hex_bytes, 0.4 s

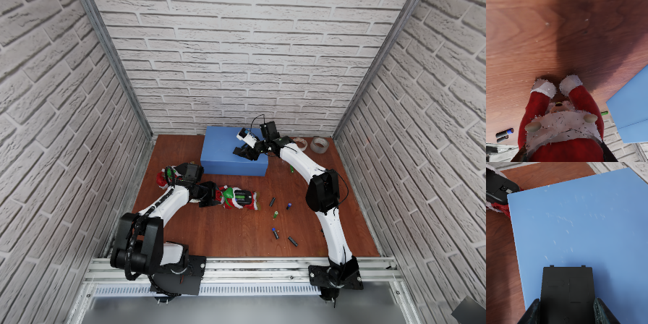R 27 728 626, -75 60 28, 35 0 94, 46. L -78 795 408, 56 79 26, -8 -26 96, 48. Camera 886, 3 79 61, 100 -4 0

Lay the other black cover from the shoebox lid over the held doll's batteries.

72D5E670F8DE85174E8CE800800800800800800999
